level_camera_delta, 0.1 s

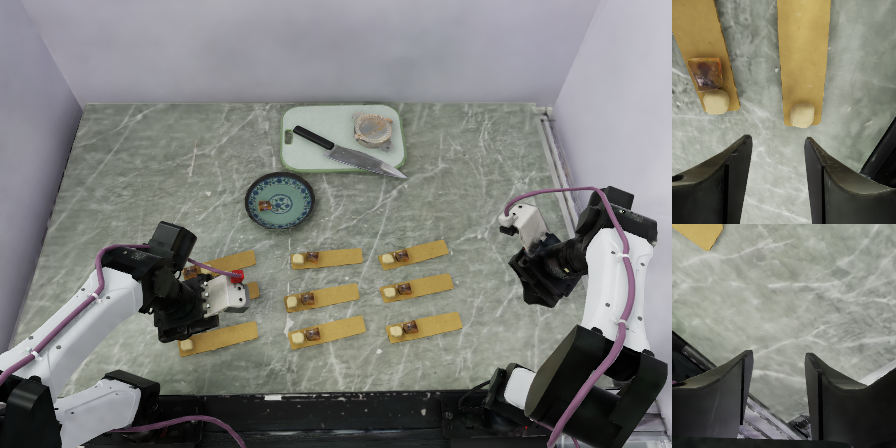R 366 826 377, -30 92 24, 65 1 76, 40. L -246 895 331, 24 97 8, 23 2 -97, 41. Camera 955, 2 85 52, 100 -3 0

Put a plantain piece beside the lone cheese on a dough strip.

R500500500500500500499 L496486535497498501499
